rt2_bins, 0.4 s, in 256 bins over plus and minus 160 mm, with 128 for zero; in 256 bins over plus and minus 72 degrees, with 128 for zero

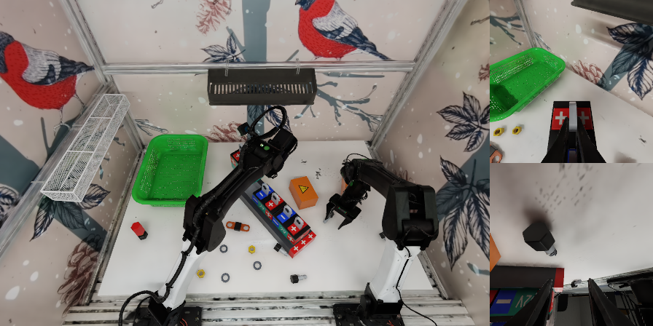R 292 -260 58, -31 31 -90, -71 -70 0, 46. L 478 65 246, 74 46 -50, 57 -82 9, 8. Camera -111 72 887, 64 -1 -77, -2 -100 0

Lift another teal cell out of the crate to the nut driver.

0 128 128 128 128 128 128 126 115 141 181 121 122 113 255
